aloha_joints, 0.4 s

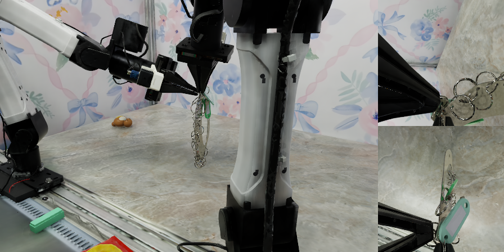R joints 48 90 96 -78 -1 30, 223 -60 238, 19 23 -95, 32 -93 -16, 2. L joints -48 73 41 14 23 86, 229 -29 224, 31 -91 -29, -28 20 -94, 2. Camera -304 -423 361, 76 57 -31, 60 -80 -1
[-0.829, 1.278, 0.720, 0.243, 0.405, 1.509, 0.02, 0.830, 1.570, 1.669, -1.359, -0.020, 0.518, 0.02]

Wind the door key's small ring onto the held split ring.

[-0.842, 1.269, 0.719, 0.239, 0.392, 1.569, 0.00, 0.825, 1.601, 1.662, -1.353, -0.045, 0.499, 0.00]
